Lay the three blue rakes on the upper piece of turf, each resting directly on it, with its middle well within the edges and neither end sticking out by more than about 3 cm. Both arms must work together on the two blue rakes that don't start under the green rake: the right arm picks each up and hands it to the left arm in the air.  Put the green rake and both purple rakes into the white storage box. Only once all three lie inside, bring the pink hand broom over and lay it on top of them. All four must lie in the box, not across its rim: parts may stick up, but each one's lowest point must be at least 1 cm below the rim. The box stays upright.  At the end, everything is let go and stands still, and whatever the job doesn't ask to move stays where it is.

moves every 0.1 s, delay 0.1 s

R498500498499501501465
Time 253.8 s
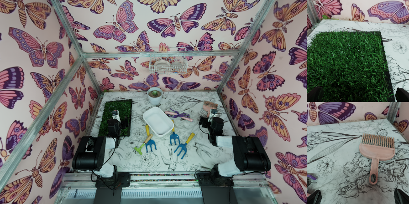C551 R599703379514541590599501485088 L434703378490538592599499511088

R496501496497502501465
R491502491493504503483
R485501487489507505500
R482500482486511507500
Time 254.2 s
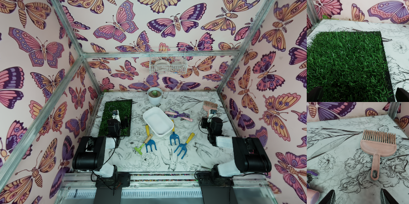C551 R597704378514545588599501484054 L434703378490538592599499511088

R482501479483514508500
R484507474479516509500
R485513470476517509500
R486515467475518508500
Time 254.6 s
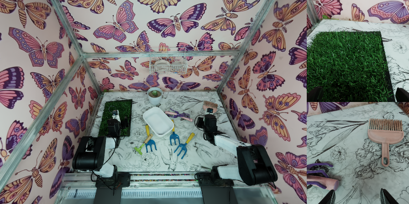C551 R588702374515558580597507477054 L434703378490538592599499511088

R486514465475518507500
R486513464476519507500
R487514464475519506500
R487517463475518506500
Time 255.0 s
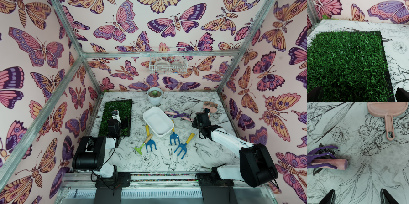C551 R580703368517574565592510463054 L434703378490538592599499511088

R487516462475518506500
R494512469481514503500
R494510471483512503500
R493510473484511503500
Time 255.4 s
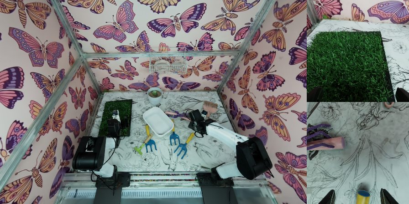C551 R575707361519586546586508449054 L434703378490538592599499511088

R489509476484510504500
R492506481487507503500
R495507483489507502500
R496507484490506502500
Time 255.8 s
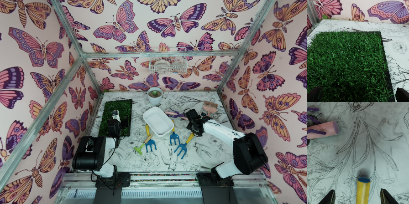C551 R571709356518592535581506442054 L434703378490538592599499511088

R495508485490505501500
R495507486490504501500
R495506487490504501500
R495506488490504502500
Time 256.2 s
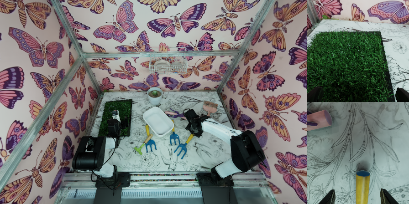C551 R570711354517594528578504438054 L434703378490538592599499511088

R496505488492504501500
R498503489493503500500
R500501490495502499500
R500500492495501498500
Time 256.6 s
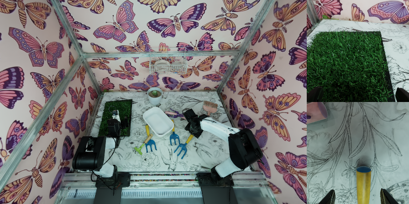C551 R569713353515596523576503435054 L434703378490538592599499511088

R501500492496500498500
R501500493496500498500
R502500493497500498500
R501500496
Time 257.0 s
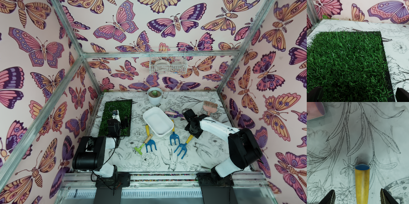C551 R568713352516596521576502435054 L434703378490538592599499511088

R501500498
hold
hold
hold
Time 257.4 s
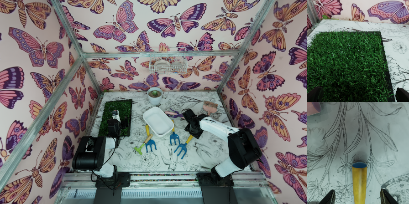C551 R569713351517597519576500435054 L434703378490538592599499511088

hold
R501509501
R501516500
R501519500500500500500
R502521499
R501518500
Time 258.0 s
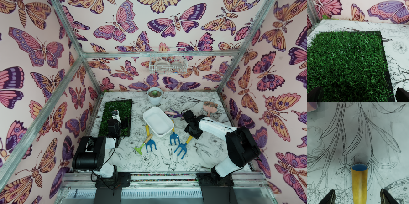C551 R569716351517597519576499435054 L434703378490538592599499511088

R501517500
R501515500
R502514499
R502511499
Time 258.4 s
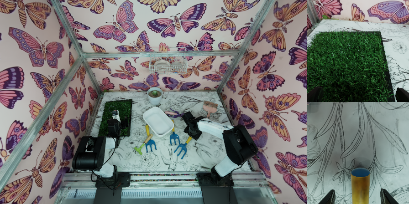C551 R568720351517597519576499435054 L434703378490538592599499511088

R502511499
R502512499
R503512498
R503510497
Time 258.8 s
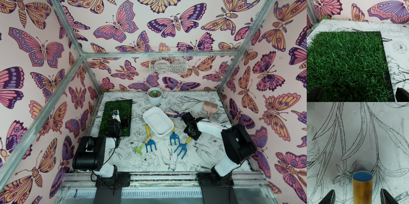C551 R568722352517597519576500435054 L434703378490538592599499511088

R503507498
R503506498
R503505497
R503505497
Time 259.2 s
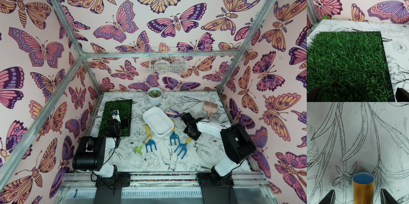C551 R568723352517597520576500435054 L434703378490538592599499511088

R503505496
R503505497
R502503499
hold
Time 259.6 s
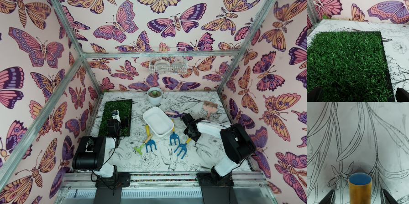C551 R569724351517597519576500435054 L434703378490538592599499511088

hold
hold
hold
hold
R501500499499499500460
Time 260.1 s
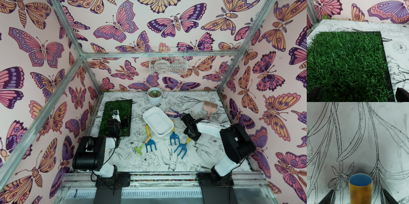C551 R568724351517597520576500435054 L434703378490538592599499511088

R500500499499499500460
R500500499499499500465
R500500499499500500476
R500500499499500500476
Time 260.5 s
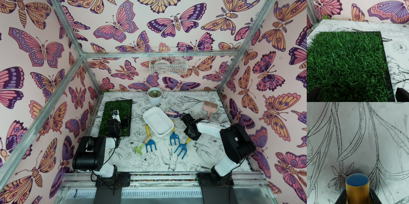C551 R568724351517597520576500435024 L434703378490538592599499511088

R500500499500500500476
R502495499 L503499499499501498478
R504491498 L506498498499502497478
R506480498501498505490 L515494496497504492489
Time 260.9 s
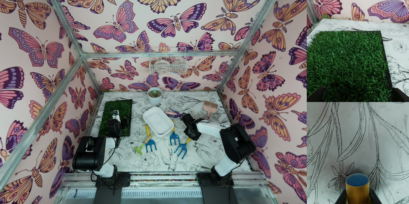C551 R568724351517597519576500435024 L434703378490539592599499511072

R508470497503497509490 L523489494496507488500
R498464502506495515490 L532486493494510483500
R487466503507493518490 L537485493493511480500
R477473504507490520490 L540486492491512478500
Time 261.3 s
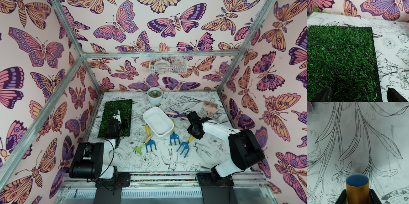C551 R571717351508597523577508437024 L440701375499543590599490506067

R473477505507490522490 L542488490490513476500
R470476508508490523490 L542488489489513476500
R468475511509490524490 L543487489489513476500
R465474514511490525490 L544485489489513476500
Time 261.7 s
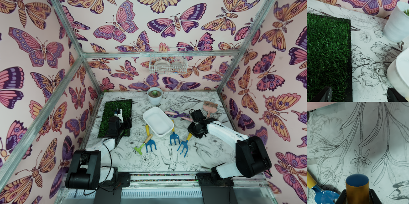C551 R565711352489596526579525443024 L451698373519549585595469497067

R465473515512491525490 L544483488490513476500
R464471515513491526490 L543482488490513476500
R464470516513491526490 L543480488491513476500
R463469516514490527490 L543478489491513475500
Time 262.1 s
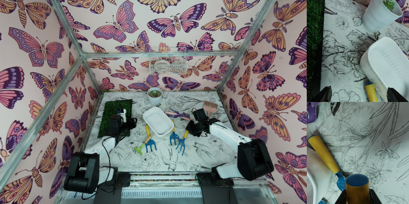C551 R557707354468590530575544451024 L463697369540552575585449491067

R463468517514490527490 L544476490491514475500
R463466517515490527490 L544476490491514475500
R462464518515490527490 L544477490491514476500
R462464517515491528490 L543479489491514476500
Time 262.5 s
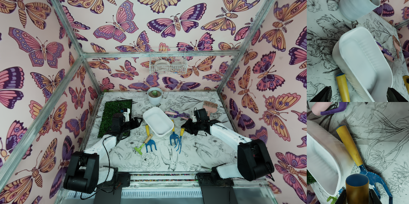C551 R548703357447578533567562460024 L474692365560548564570430487067

R463465517514491528490 L543477491492513476500
R463467516513491528490 L543473493493513475500
R463466516513491528490 L543471494494513475500
R463464515514490528490 L543470495494513474500
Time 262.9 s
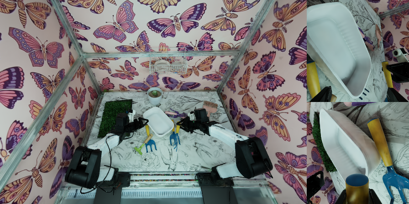C551 R540698360429562534554579470024 L486691361576541551552415490067

R464461515514490528490 L543469495495513474500
R463460514515490529490 L542469495495513474500
R462458511515489529490 L542469494495513474500
R462457509516488529490 L542470494495513474500
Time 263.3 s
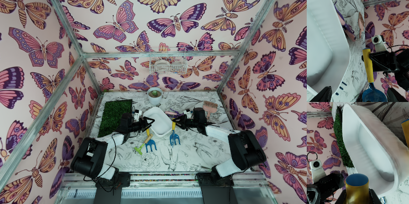C551 R532695365416543534537590477024 L499688358588527538531405495067

R464455508516489528490 L540471495496513475500
R473458505515491522490 L529473497499509480500
R479460501514492518490 L525472500502506485500
R484463500513493516490 L523471502505504489500
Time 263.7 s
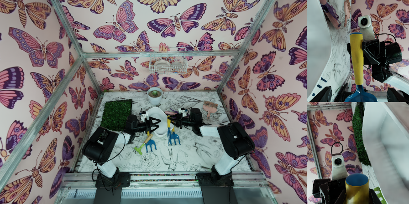C551 R523691368408523531519597485024 L509687356595513527512401503067

R485468499511494514490 L524476503505504491500
R487473498510494512490 L520484504503502493500
R488473497510494510490 L516489505502501495500
R489473498510495509490 L513489505502500496500
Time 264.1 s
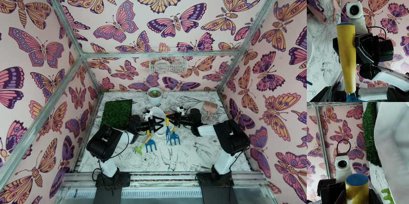C551 R520688369405513529511599489024 L516683355597505523505400502067

R490474498509495508490 L512488506503500496500
R490475498509495508490 L512489506503500496500
R490475499509495508490 L512492505502500496500
R490476499509495508490 L512492505502500496500
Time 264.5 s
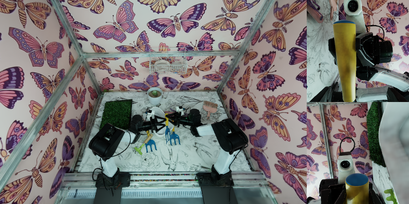C551 R519687369405509528507599491024 L519682355598504522503400502067

R491476498509496507490 L509491505503499497500
R492476498508496506490 L506490505503499497500
R493477497508496505490 L504490505503499497500
R494478497508497505490 L503490505503499498500
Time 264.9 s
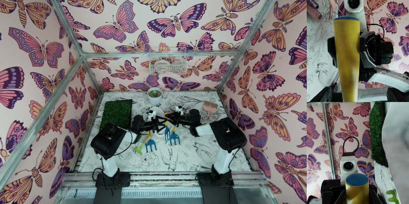C551 R518686370404507527505600492024 L521682356598503522502400503067

R494479497508497505490 L503491504503499498500
R495481498507497504490 L503491504503499498500
R497485499506498503490 L503492503503500498500
R499491500504499502490 L502495502
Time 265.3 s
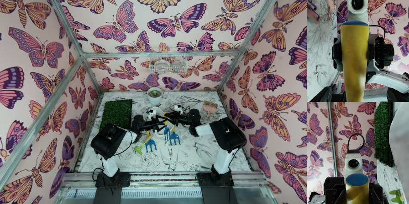C551 R517683369403503525502600496024 L521681356597502522501400502067

R500496499 L501498501
hold
hold
hold
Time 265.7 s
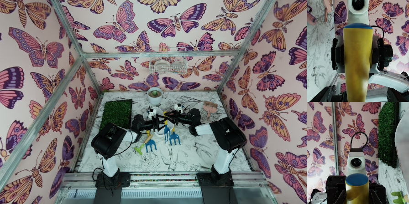C551 R517681369403500525500600500024 L521680357597500522500400500067

hold
hold
L500500500500500500460
L500501500500500500460
L500500500500500500460
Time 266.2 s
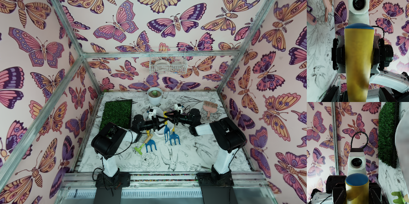C551 R517681369403500525500600500024 L521680357597500522500400500037

L500500500500500500473
R500502500 L500499499500500500481
R500502500 L500499500500500500481
R500502500 L500498500500500500481
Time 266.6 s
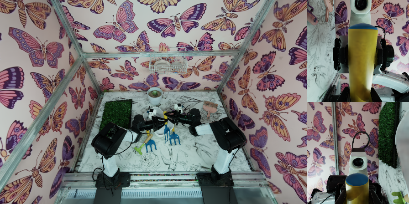C551 R517681369403500525500600500024 L521681357597501522500400501020

R500502500499500499530
R500502500499500499530
R500502500499500499525
hold
hold
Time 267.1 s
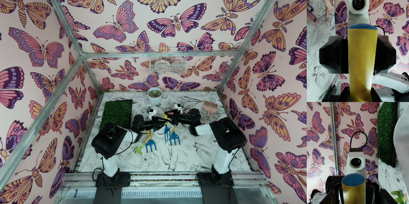C551 R517681369403501524501600498053 L521681357597501522500400501020

R501498500
R501498500 L494498500
R501497500 L487498500
R504497500 L473499501499497503490
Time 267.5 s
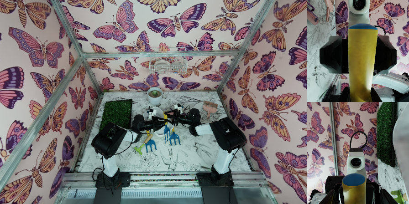C551 R517682369403502524501600498053 L521681357597501522501400501020

R508498500 L459501502496495506490
R508499501 L463503500496496507490
R513503501499500496500 L464509502493495511490
R518505502498501493500 L464520503489494514490
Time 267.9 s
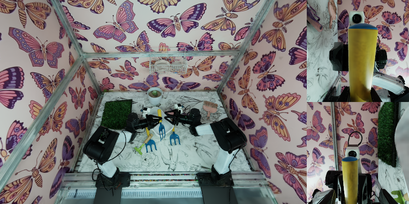C551 R517681369403501524501600499053 L511678359596504529504400502020

R518505502498501493500 L467523502488495514490
R514511504497500490500 L464523505488493515490
R511520506495500487500 L463524507486493516490
R509519507495500488500 L468519507489494513490
